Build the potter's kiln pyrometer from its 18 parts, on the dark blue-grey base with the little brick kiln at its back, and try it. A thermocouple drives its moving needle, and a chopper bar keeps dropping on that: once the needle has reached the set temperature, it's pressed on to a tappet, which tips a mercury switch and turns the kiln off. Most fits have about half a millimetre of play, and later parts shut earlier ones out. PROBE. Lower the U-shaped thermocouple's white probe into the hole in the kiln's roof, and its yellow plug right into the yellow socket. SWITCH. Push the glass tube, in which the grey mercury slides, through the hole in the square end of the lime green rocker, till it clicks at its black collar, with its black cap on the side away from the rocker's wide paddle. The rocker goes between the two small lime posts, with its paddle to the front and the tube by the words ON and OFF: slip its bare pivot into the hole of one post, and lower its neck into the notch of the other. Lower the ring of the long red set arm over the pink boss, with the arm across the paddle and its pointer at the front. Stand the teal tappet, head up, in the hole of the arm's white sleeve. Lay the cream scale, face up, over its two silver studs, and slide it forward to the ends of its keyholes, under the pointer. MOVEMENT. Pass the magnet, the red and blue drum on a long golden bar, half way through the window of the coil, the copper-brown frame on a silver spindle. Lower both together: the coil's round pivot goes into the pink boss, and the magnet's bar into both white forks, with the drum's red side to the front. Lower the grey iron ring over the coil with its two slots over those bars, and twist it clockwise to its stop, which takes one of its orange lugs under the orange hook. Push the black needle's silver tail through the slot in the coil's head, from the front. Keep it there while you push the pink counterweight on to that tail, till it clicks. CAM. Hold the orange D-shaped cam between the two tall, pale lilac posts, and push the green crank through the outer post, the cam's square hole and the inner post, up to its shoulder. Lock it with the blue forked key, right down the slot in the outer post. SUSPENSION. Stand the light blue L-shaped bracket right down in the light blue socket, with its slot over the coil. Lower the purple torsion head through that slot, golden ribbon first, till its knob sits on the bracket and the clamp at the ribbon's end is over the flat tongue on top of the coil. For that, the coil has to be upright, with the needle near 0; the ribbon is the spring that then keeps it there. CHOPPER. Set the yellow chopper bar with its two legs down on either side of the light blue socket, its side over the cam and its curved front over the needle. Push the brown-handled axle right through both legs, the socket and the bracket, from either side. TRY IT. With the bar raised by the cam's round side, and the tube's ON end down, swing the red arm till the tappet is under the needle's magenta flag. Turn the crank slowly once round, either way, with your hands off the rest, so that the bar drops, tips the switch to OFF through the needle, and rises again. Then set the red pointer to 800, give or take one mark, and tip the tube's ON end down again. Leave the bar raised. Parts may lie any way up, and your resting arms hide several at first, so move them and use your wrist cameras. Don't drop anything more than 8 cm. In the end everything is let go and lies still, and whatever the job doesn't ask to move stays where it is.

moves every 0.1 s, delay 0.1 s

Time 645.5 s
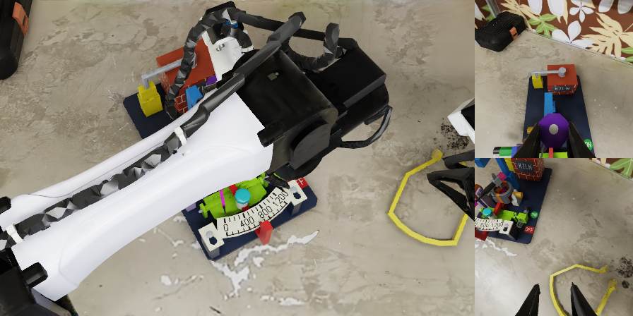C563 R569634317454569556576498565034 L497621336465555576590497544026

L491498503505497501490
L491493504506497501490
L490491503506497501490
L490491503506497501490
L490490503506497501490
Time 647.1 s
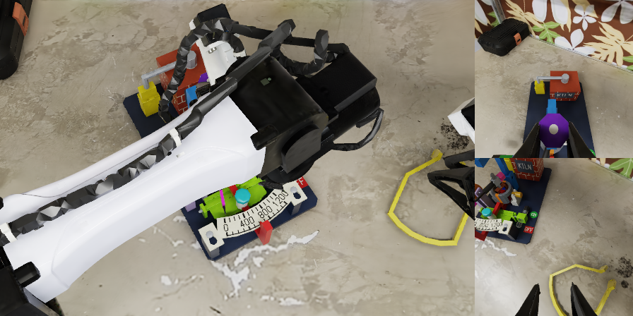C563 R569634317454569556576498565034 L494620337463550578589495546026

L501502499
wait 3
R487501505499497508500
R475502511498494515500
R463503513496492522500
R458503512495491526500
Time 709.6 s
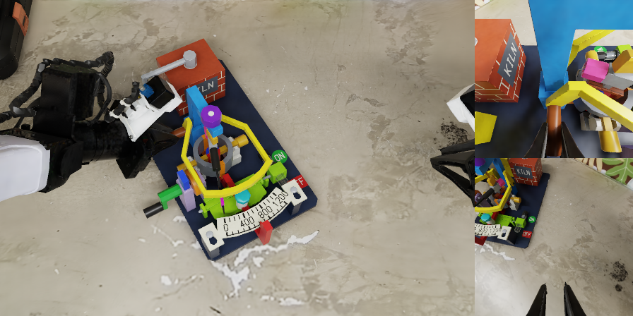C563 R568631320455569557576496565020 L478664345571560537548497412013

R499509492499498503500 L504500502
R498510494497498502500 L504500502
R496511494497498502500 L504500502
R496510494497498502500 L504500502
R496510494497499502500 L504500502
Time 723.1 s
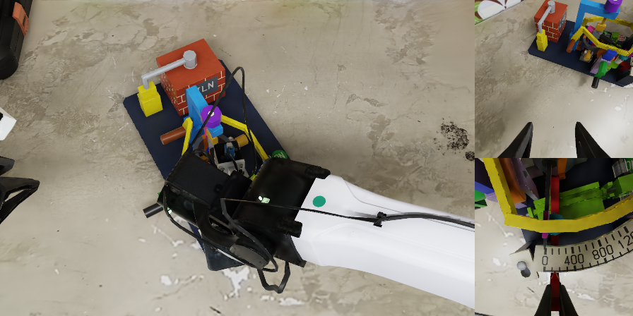C563 R506656300495597525597499523010 L436633313549568555577497436043

R491495500501506499500
R493495501501504499500
R496498502
R499501503500501499500
R499500503
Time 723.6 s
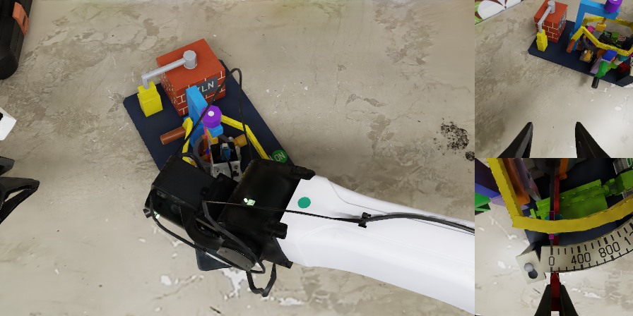C563 R504656299496597526598499519010 L436633313549568555577497436043

R500500503
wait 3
R501501500499500498523 L510508508502504497489
R501501499499500498523 L520515517504507495489
R501500499499500498514 L522518518504508495493
R501488497 L527523514504509495500
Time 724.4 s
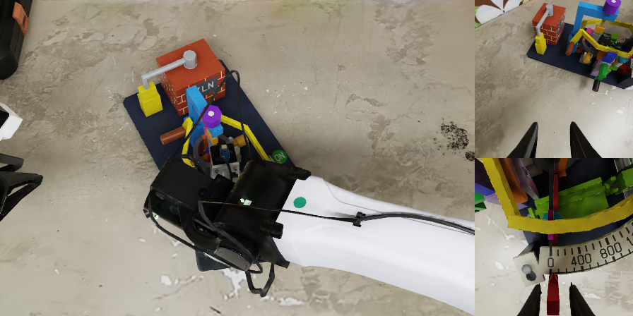C563 R504657299498597525598497519031 L439635315552566555575497433032

R502478496 L529523511505510495500
R501473495 L530524509505510495500
R499475496 L532527506505511495500
R498478496501499502500 L533526503506512496500
R497481496 L531523501507511497500
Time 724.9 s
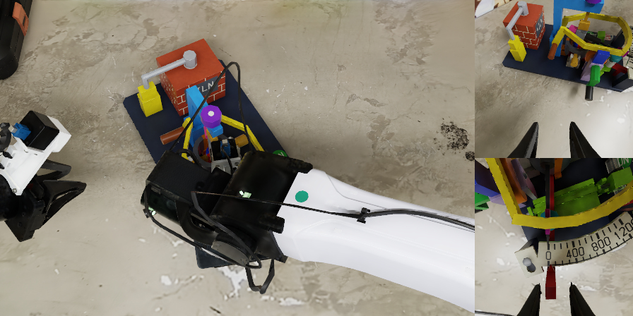C563 R505654299500597524598496518032 L450646317562562549565495424032

R498483497502499502500 L530521498506510496500
R497484498502499503500 L527518497506509496500
R497485498502499503500 L525516496504509496500
R497485499502499503500 L520513496504507497500
R497485499502499503500 L516511495502505498500
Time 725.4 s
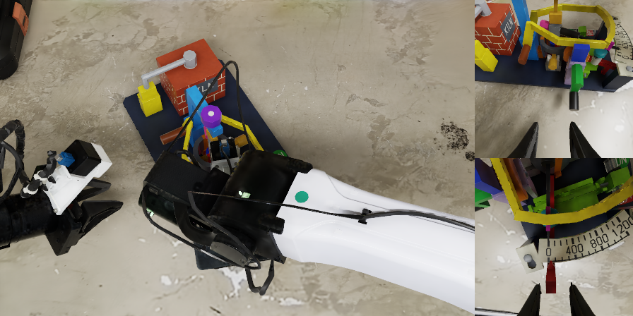C563 R505653298500597524598495518032 L460655316570558543554497416032

R497485499502499503500 L512511493501504498500
R497486499502499503500 L510511493500504499500
R498489499 L508511493499503499500
R499494500 L508511492498503500500
L507511492498503500500
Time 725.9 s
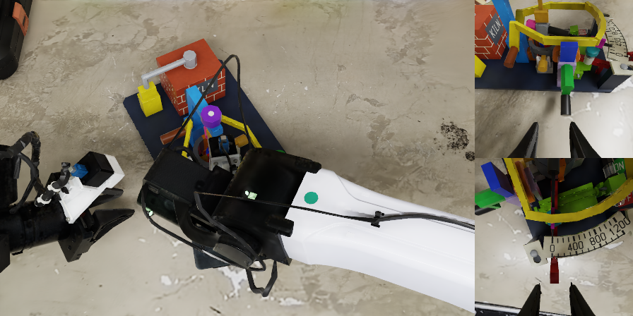C563 R504649298498597526598497519032 L463657314572556541550498414032

L507512491497503500500
L506512492497503500500
L505510493498502500500
L504508495
L503507495
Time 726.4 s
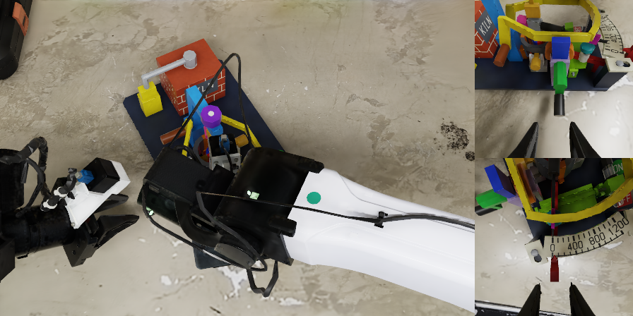C563 R504649298497597526598498519032 L465660313573556539548497412032

L503506496
L503506496
L503506496
L502505496
L501503498
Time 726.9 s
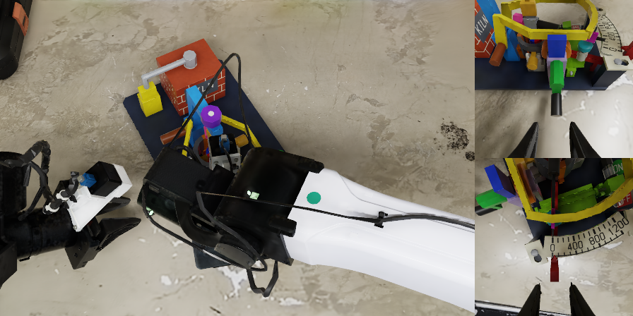C563 R504649298497597526598498519032 L465661312573557538547497412032

hold
hold
hold
L504503506501499501500
L507506511502497501500
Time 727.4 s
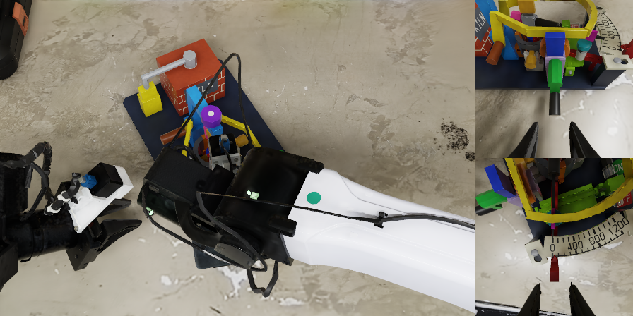C563 R504649298497597526598498519032 L466661312574557537547497412032

L506505511502497501500
L505505513503496501500
L505503513503496501500
L506505511503497501500
L503503509502497502500
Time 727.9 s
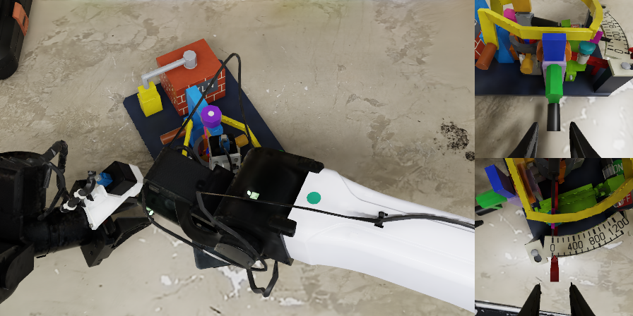C563 R504649298497597526598498519032 L470664313574556537547496412032

L501503508502497502500
L501503507501498502500
L502505506
L502504506
L502501505501499501500
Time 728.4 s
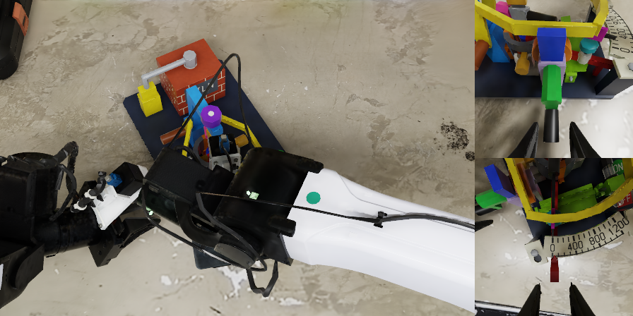C563 R504649298497597526598498519032 L471666314574557536547496412032

L501499503501500500500
L500499503
L499498503
L499498503
L499498503
L499498503
L499498503
L500498503
L500498503
L500498503
L500498503
L500498502
L500498502
L501498502
L500498502
L500499502
hold
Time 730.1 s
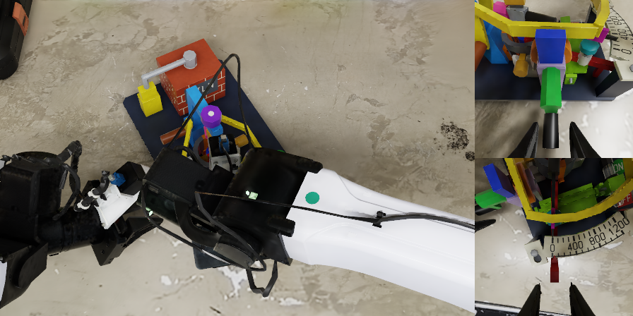C563 R504649298498597526598497519032 L472666314574557536547496412032

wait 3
L500500500500500500495
L500500500500500500495
L500500500500500500493
L500500500500500500493
L500500500500500500493
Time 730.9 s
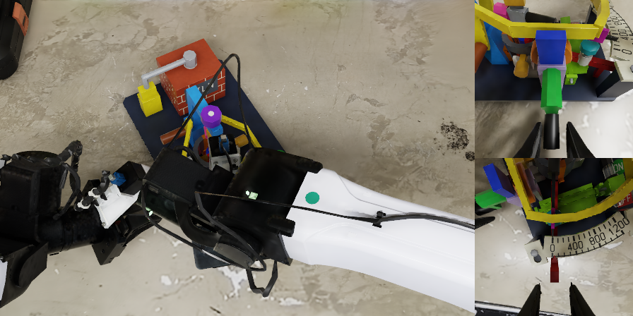C563 R504649298498597526598497519032 L472666314574557536546496411024

L500500500500500500493
L500500500500500500493
L500500500500500500493
L500500500500500500494
L500500500500500500494
